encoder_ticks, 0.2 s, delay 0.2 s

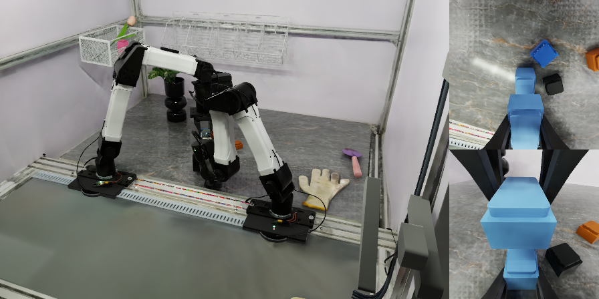R joints 75 122 27 74 47 16, 216 23 26, 88 42 -23, 43 -90 0, 31. L joints -48 110 91 -71 -2 -74, 248 38 100, 0 1 -100, 44 -90 0, 31. Camera -901 -447 735, 82 29 -49, 33 -94 0
2902,3433,2350,2887,2585,2233,31,1503,3295,3085,1240,2024,1210,31

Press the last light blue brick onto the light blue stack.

2902,3433,2350,2887,2585,2233,14,1503,3302,3066,1261,2025,1210,14
